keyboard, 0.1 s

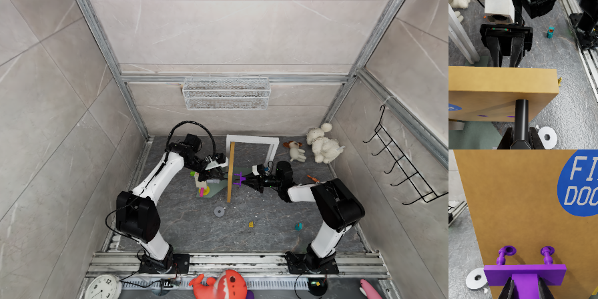R 96 743 436, -99 11 10, 10 -4 99, 22. L -11 665 412, 79 60 -7, -8 0 -100, 12. Camera 901, 0 77 64, 100 0 0

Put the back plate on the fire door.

R> x22 L> x12
